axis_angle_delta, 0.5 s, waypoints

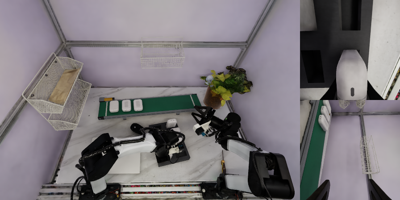R 344 -192 229, 63 78 -1, 2 0 100, 61. L 158 -20 61, 3 -21 -98, -98 -19 1, 27. Camera -119 70 887, 64 -2 -77, -2 -100 1

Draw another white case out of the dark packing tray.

right position: 0.0 0.0 0.0; gripper: 6.0
left position: -0.3 0.6 4.3; rotation: 0.93 0.36 0.04 2.6; gripper: 1.2
